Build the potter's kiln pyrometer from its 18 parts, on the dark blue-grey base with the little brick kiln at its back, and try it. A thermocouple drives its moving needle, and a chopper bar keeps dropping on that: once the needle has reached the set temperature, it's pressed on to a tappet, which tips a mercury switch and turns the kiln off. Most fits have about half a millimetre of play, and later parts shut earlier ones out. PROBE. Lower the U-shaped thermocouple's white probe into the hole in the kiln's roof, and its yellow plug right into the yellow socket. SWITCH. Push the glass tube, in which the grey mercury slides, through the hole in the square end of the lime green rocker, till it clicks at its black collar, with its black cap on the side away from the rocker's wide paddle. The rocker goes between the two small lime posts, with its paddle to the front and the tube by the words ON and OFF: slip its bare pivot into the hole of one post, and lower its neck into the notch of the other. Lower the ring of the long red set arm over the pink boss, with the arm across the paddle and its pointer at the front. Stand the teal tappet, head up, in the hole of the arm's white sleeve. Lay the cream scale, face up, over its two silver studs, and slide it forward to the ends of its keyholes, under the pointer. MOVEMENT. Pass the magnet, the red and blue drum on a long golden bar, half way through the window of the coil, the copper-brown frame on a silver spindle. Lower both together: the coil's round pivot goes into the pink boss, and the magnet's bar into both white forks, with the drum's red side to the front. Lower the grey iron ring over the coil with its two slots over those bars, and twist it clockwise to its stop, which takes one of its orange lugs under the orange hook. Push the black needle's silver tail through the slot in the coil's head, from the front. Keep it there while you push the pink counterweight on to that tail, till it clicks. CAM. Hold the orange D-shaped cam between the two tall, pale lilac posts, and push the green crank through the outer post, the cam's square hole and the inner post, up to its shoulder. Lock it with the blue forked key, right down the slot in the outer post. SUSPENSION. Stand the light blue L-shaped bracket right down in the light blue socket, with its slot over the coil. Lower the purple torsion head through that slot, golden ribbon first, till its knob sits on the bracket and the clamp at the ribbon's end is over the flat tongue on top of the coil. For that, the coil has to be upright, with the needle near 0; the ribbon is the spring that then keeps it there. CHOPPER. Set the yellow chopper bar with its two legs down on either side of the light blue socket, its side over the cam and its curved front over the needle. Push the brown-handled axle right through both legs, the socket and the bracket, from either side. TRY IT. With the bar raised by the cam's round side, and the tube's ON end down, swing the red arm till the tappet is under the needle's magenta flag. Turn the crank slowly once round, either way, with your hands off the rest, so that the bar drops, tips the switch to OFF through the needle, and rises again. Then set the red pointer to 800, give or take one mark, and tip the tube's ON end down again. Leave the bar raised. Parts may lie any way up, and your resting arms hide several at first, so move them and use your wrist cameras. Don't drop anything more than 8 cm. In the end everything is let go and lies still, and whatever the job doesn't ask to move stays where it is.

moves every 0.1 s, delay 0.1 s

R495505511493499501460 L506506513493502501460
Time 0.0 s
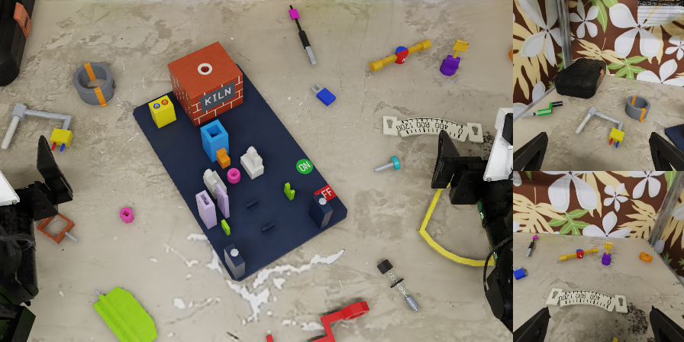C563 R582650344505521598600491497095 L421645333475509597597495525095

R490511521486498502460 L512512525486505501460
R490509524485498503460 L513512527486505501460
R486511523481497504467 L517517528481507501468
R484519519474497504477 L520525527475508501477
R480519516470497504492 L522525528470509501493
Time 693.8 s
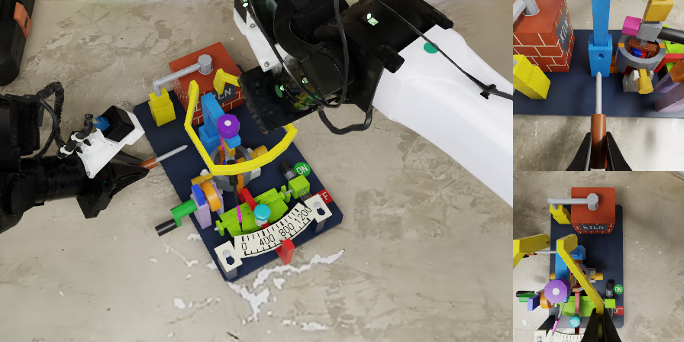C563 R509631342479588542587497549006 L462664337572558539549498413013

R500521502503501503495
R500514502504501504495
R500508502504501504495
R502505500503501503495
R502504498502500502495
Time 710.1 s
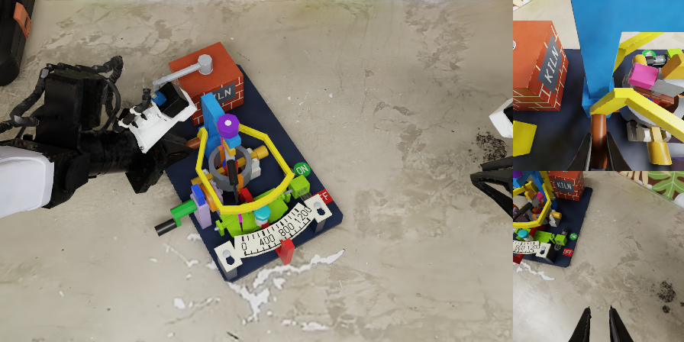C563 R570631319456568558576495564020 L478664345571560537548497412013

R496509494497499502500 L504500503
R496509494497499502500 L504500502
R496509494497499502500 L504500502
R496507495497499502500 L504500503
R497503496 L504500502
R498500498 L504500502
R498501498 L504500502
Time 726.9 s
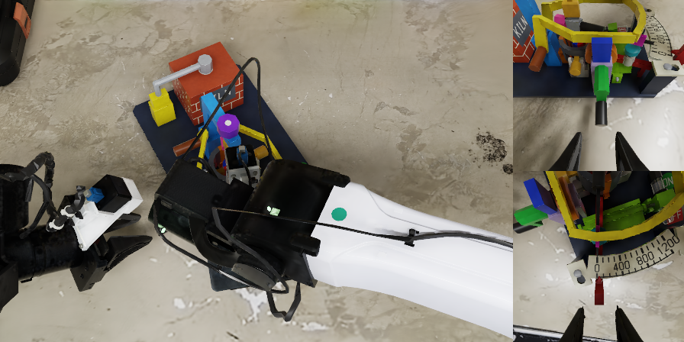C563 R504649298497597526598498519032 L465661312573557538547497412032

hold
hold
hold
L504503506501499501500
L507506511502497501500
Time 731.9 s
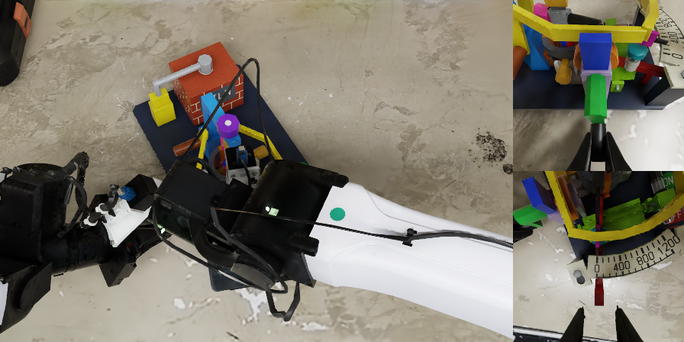C563 R504649298498597526598497519032 L472666315574557536546496411013

hold
L501499498
L501497496501499500500
L502497494
L502498492500498500500
L503498489499499500500
L503499488498499500500
L502498489
L502498489
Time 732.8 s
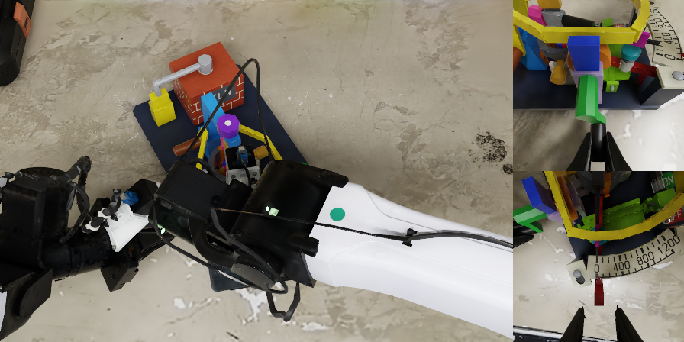C563 R504649298498597526598497519032 L473666313573558536547497412013

L501498490
L501497490
L501496492
L501494494
L501492496
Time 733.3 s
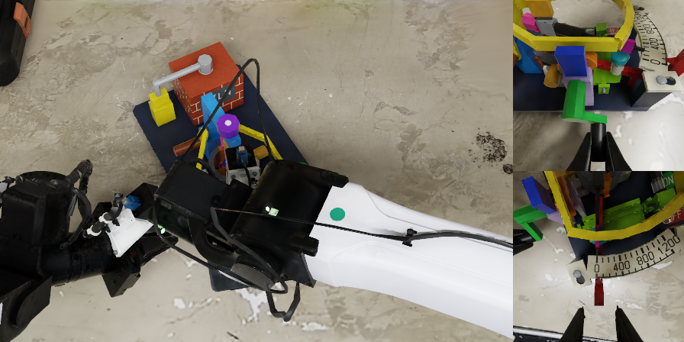C563 R504649298498597526598497519032 L475664310574557536546496411013

L502489498500498500500
L502489499
L502489499
L501489499
L501488500
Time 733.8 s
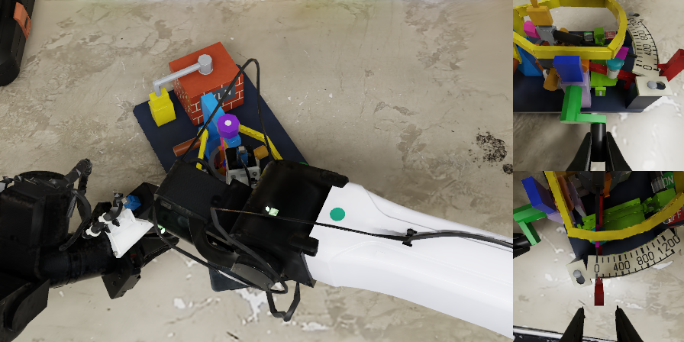C563 R504649298498597526598497519032 L475661309573558536546496411013

L500488500
L500488501501499500500
L499488502
L499488502501500499500
L499488502
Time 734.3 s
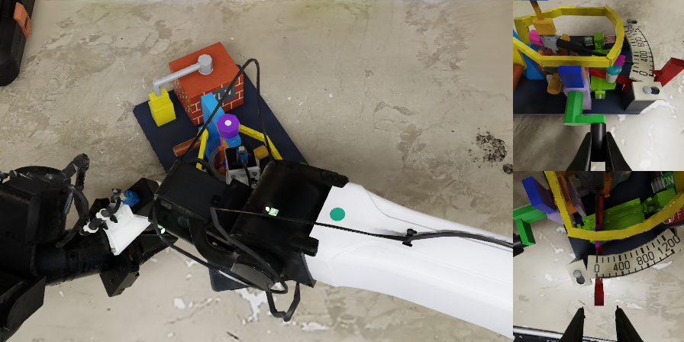C563 R504649298498597526598497519032 L475658309573558536546496411013

L499487502502501499500
L499486503
L498485504503501499500
L498486504503501499500
L498489504
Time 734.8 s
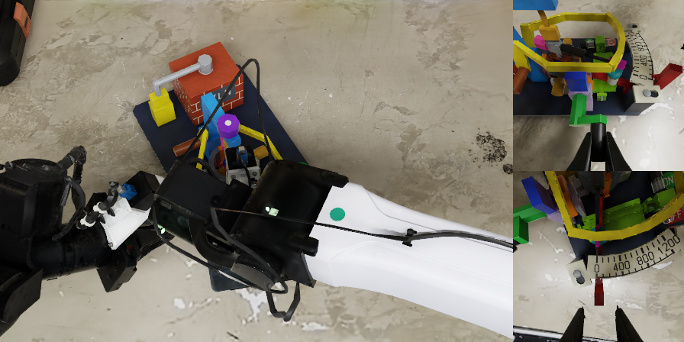C563 R504649298498597526598497519032 L475656310573558536546496411013

L498491504501501499500
L498492504
L498493504
L499495502
L499495502
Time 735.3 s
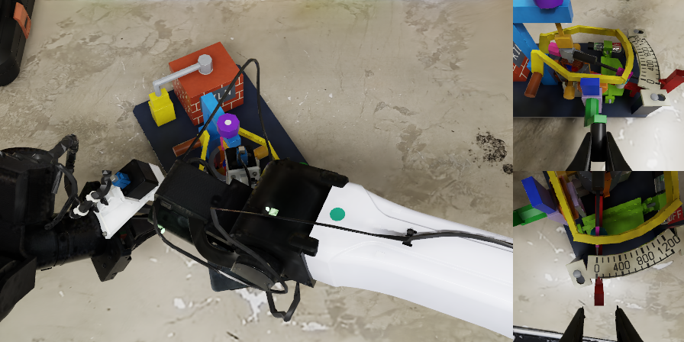C563 R504649298498597526598497519032 L473654313573557538547498412013

L499495503
L498495504
L498495504
L498496505
L498496505
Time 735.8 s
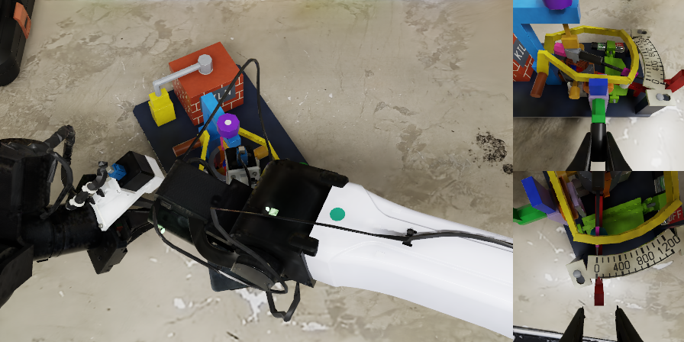C563 R504649298498597526598497519032 L472653315573557537547497412013

L498496506501502498500
L498495507502502498500
L498495509503501499500
L498495511505501499500
L498496511505500499500
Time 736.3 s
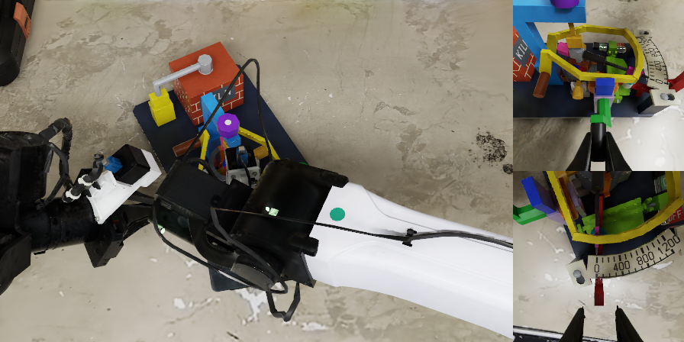C563 R504649298498597526598497519032 L471653317574557535546495411013

L498497511505500499500
L498498510505500500500
L498498510504500499500
L498501508503500499500
L498503507
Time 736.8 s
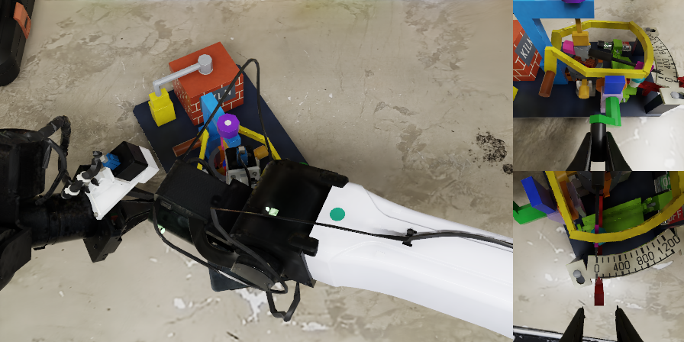C563 R504649298498597526598497519032 L470655319574557536546497411013

L498505504502501499500
L498507502501501500500
L499508501
L499508501
L499509500
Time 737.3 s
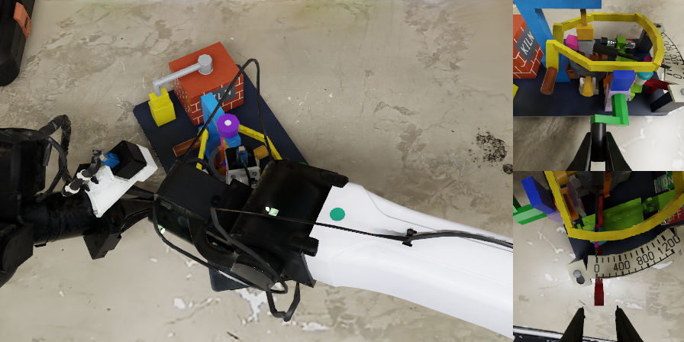C563 R504649298498597526598497519032 L469657320574557536546496411013

L499509500
L500510499
L501510498502500500500
L502510497501499500500
L502510496
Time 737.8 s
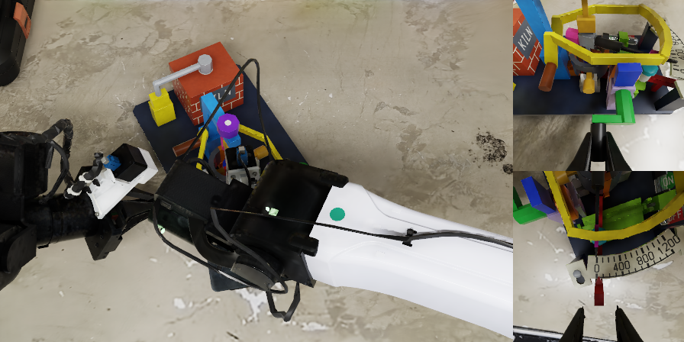C563 R504649298498597526598497519032 L469660321574557536546496411013

L501511496
L502513495
L502513494
L502513493
L503511492
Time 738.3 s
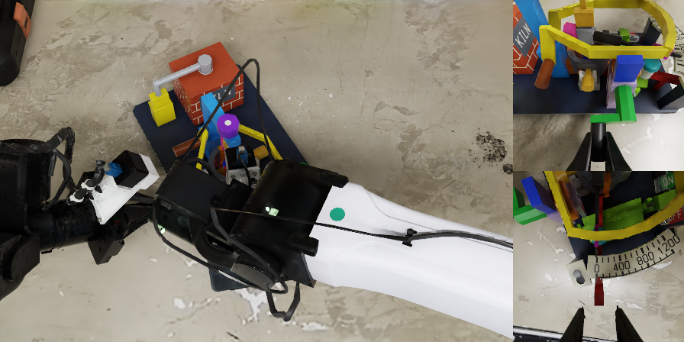C563 R504649298498597526598497519032 L469662321574556537546498411013

L503512491497498501500
L504511490497498500500
L504509490
L505507489
L505506489499500500500
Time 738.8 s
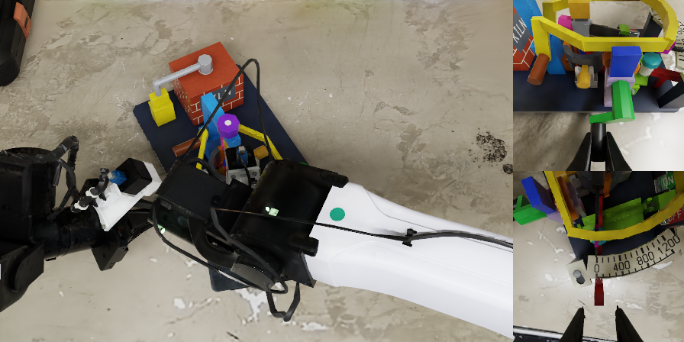C563 R504649298498597526598497519032 L470664319573556538547499412013

L505505488
L505503488
L506502488
L506501487
L505501489498500499500
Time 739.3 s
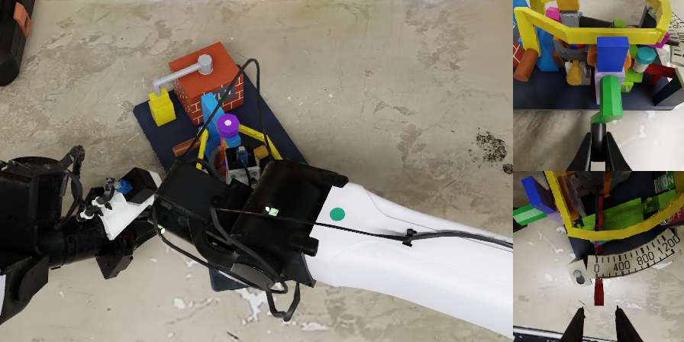C563 R504649298498597526598497519032 L471666317573557538547498412013

L503502492
L502501494
L502501494
L502501494
L502501494
L502501494
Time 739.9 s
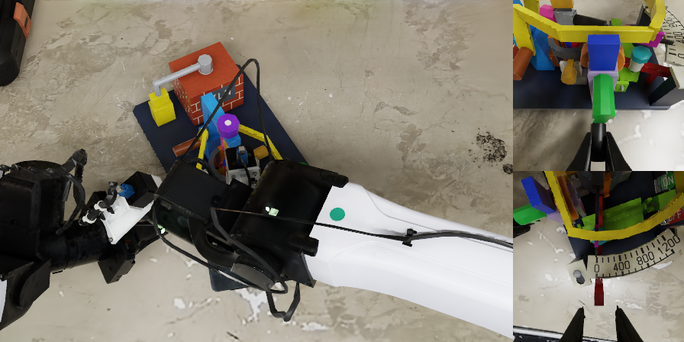C563 R504649298498597526598497519032 L472666316573557537547498412013

L502501495
L501501496
L500500498
hold
hold
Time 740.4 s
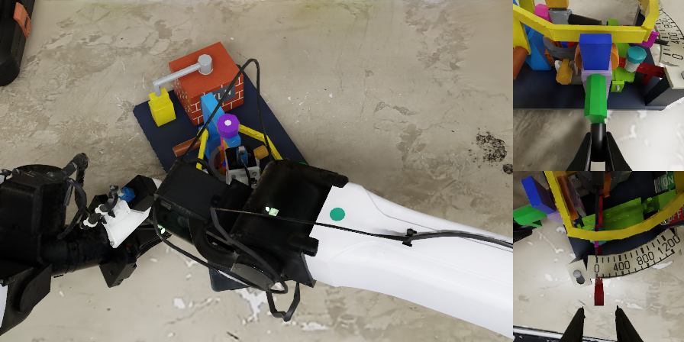C563 R504649298498597526598497519032 L472666314574557537547497412013

hold
hold
L499501498499500501519
L499503497498501501519
R499500500 L492497491497502501512
R498499501500500501500 L484491485496504501500
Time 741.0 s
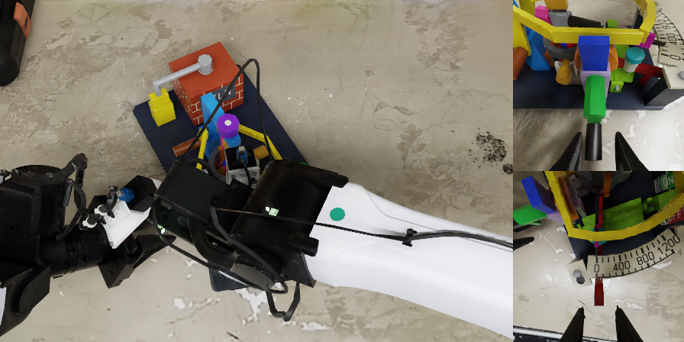C563 R504649298498597526598497519032 L472666314574557537547496412031

R497508503500500502500 L480477484497504500500
R496517506500500504500 L479468486498502500500
R496521507499500504500 L484468487497503500500
R496519505499500503500 L480472494495498502500
R496515505499500503500 L474477500493493504500
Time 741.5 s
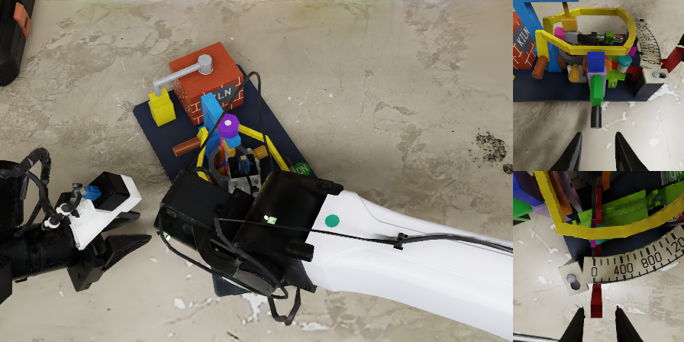C563 R505654298498597525598497519032 L466656311574556538547498412031

R498514502 L470479505492490506500
R498507501 L466478505493488506500
R496499502501500502500 L462479504493486507500
R495493503 L462481502493486507500
R495493503 L462481499492487506500
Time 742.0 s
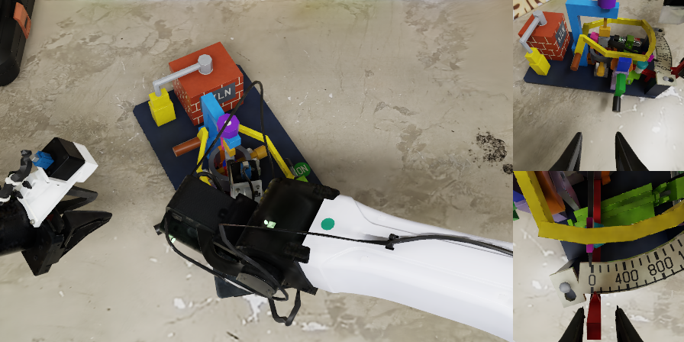C563 R505658298497597524598498519032 L454644313565561546560496420031

R496493504 L464482497492488506500
R496493504 L467485495493488505500
R496493504 L476490494494492504500
R496493504 L481491495496494504500
R496493504 L483490498498495504500
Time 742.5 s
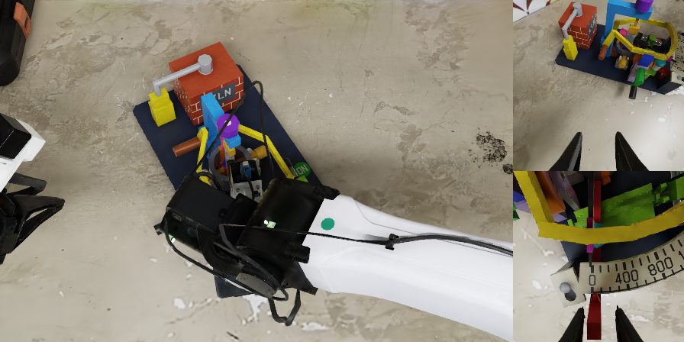C563 R505658298497597524598498519032 L442637313555566551571495430031

R496494503 L484489500499495503500
R498496501 L485489501500495503500
R500498500 L487490501500496503500
L488490502501496503500
L489492502501497503500
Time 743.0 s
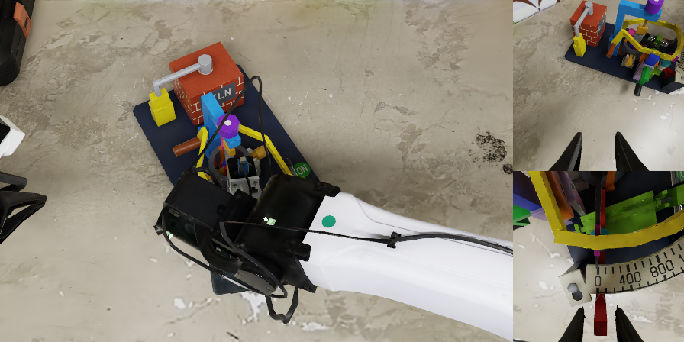C563 R503657299495597525598500519032 L438633313551567554575495434031

L493496502500498502500
L496501502
L497501502
L496501502
L496501502
L496501502
L496501502
L496500502
L497500502
L498500501
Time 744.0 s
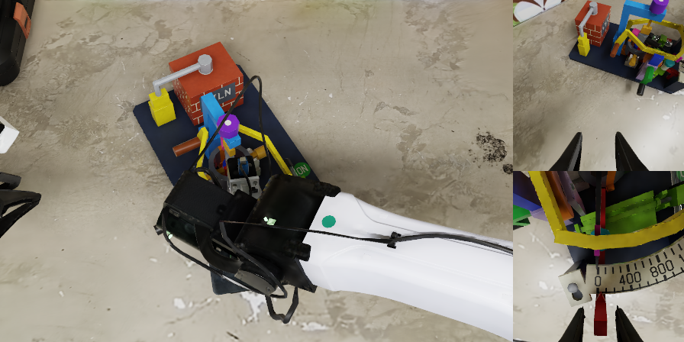C563 R503657299495597525598500519032 L437633313550567555576496435031

L498500501
hold
hold
L499498501
L499498501
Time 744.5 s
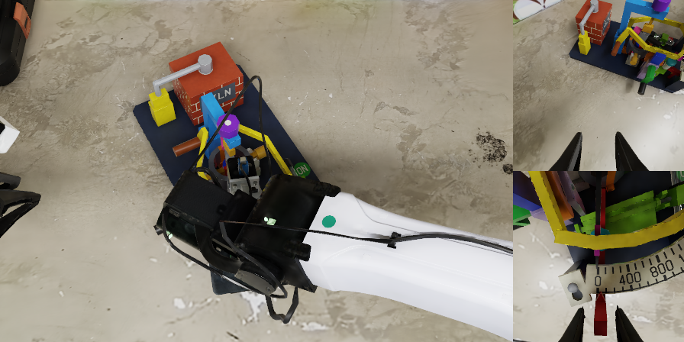C563 R503657299495597525598500519032 L437633313549568554576496436031

hold
hold
hold
hold
R500501500500500500468
R500501500500500500468
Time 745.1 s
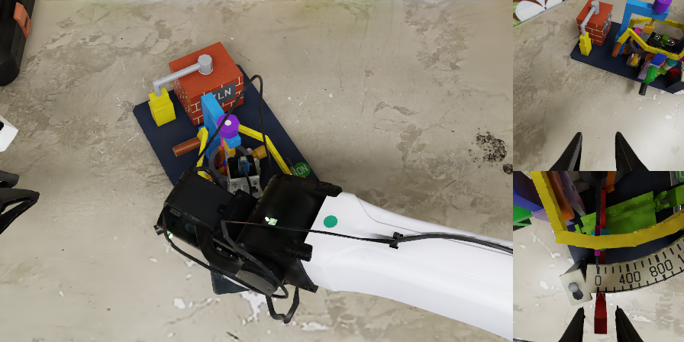C563 R503656299495597525598500519032 L436633313549568555576497436031

R500501500500500499487
R500501500500500500491
R500501500500500500491
R500501500500500500491
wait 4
R504499501501494499507
R509498502501488499500
R512498503501485498500
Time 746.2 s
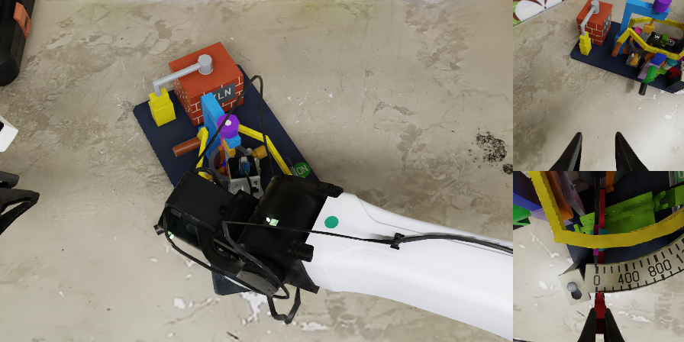C563 R504656299495597526598499520010 L436633313549568555576497436031

R512498504500484499500
R511498504500485500500
R511498504500485501500
R511498504500485501500
R510498505500485501500
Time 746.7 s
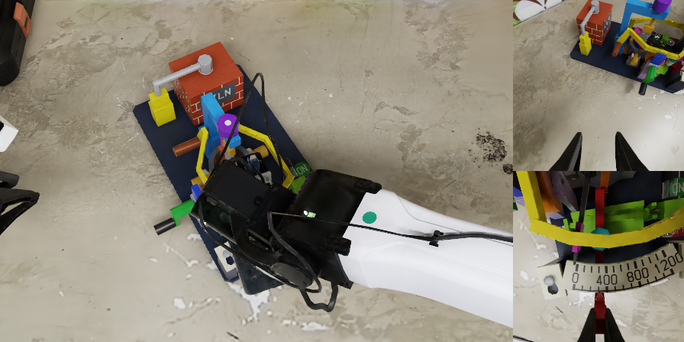C563 R511656301493596526593497536010 L436633313549568555576497436031

R510498505500485501500
R510498505500485501500
R509498506500485501500
R508498505499485501500
R505498504499488501500
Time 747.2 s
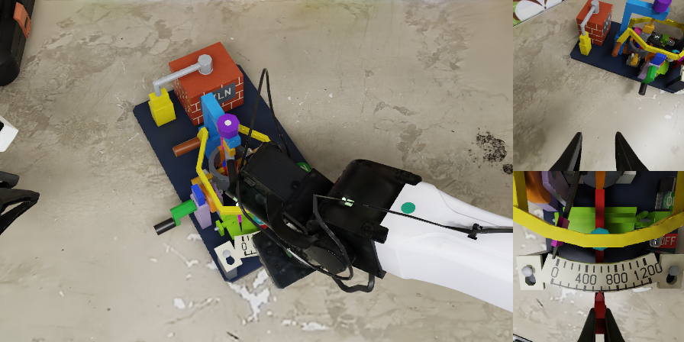C563 R516656304490596524586497550010 L436633313549568555576497436031

R503499503499491501500
R503499502499493502500
R503499502499494502500
R504498503499495502500
R502499501499497501500
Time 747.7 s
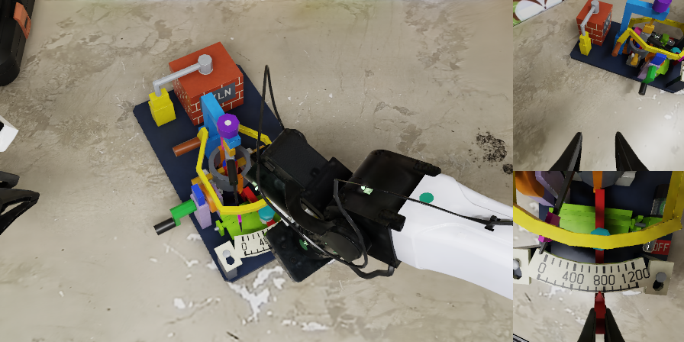C563 R519656306488597523582496558010 L436633313549568555576497436031

R500501500
hold
hold
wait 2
R500501499498499500523
R501501498498499500523
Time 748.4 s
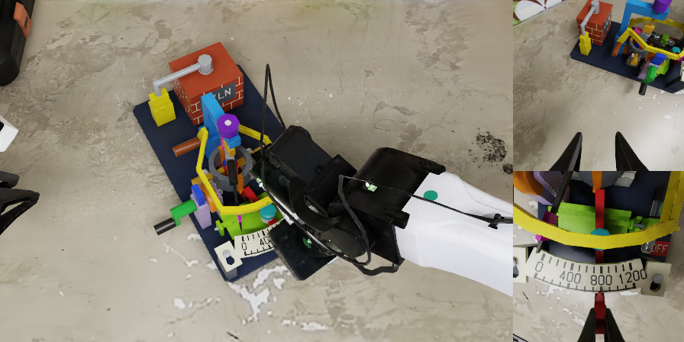C563 R519656306487597523581496559010 L436633313549568555576497436031

R504489493497500499514
R506475488496501498500
R512469493493508497500
R514466502491515498500
R518476508488522498500
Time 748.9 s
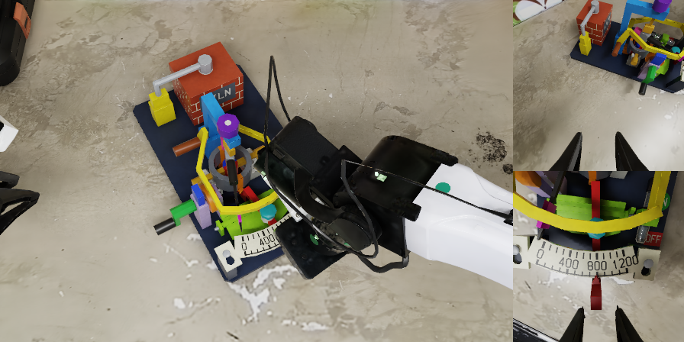C563 R522651305490598520582497557032 L436633313549568555576497436031

R522489510485525497500
R521500508483525496500
R519504507483524495500
R518502507484523496500
R517501507485522497500
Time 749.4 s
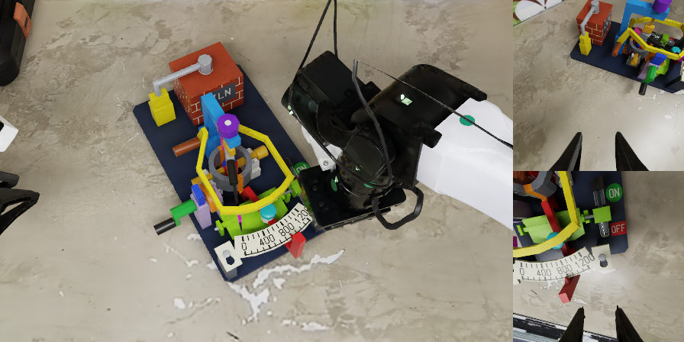C563 R530645312497599510595500530032 L436633313549568555576497436031

R517501508484522498500
R516502508483521499500
R510505513480517502500
R506508516479513506500
R494513521480503512500
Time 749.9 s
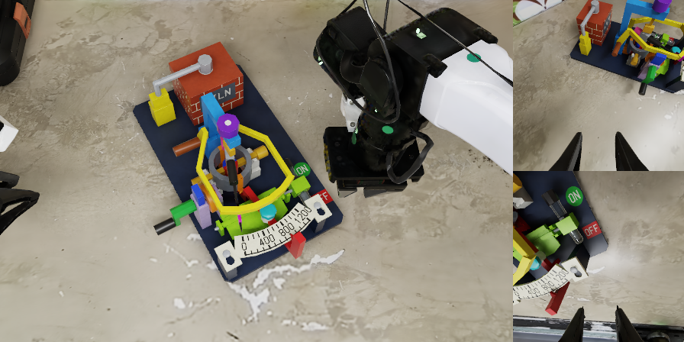C563 R536645319497600494600503504032 L436633313549568555576497436031

R485517523483494516500
R476518522489486519500
R472518521494482520500
R471516517497480520500
R469514517500479521500
